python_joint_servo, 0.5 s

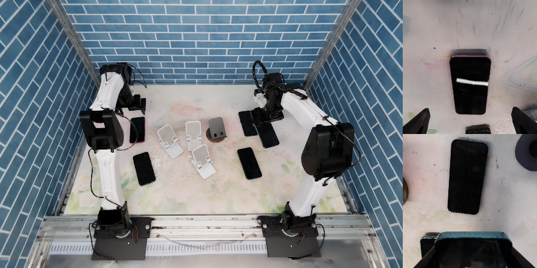R joints 9 107 91 -59 1 -8, 404 -247 125, 24 4 -97, 28 -96 3, 71. L joints 3 139 136 -85 0 -5, 474 329 94, 1 1 -100, 13 -99 0, 93. Camera -132 21 854, 54 -1 -84, -1 -100 0
right.servo_j([0.156, 1.866, 1.582, -1.037, 0.011, -0.146])
right.gripper.move(0.071)
left.servo_j([0.050, 2.428, 2.372, -1.489, -0.002, -0.092])
left.gripper.move(0.093)

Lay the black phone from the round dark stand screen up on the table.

right.servo_j([0.004, 1.932, 1.439, -1.057, 0.002, -0.321])
right.gripper.move(0.046)
